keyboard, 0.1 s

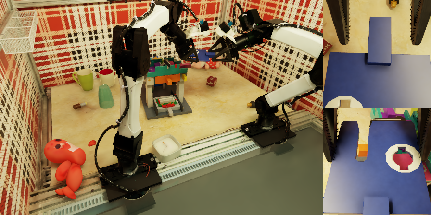R 214 350 879, -90 44 2, -8 -22 97, 54. L 134 344 872, 66 72 21, 7 22 -97, 81. Camera 640, 0 58 82, 100 0 0

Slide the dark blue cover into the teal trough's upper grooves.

L> x41
